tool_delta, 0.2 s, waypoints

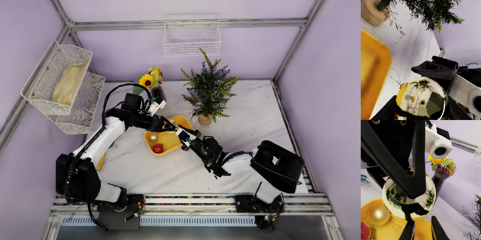R -25 715 405, -70 -2 72, 66 -42 63, 19. L -63 689 398, 89 46 1, 42 -79 -44, 56. Camera 908, -2 85 53, 100 3 0

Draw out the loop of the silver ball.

R466493475503489498501 L498513498493499501496
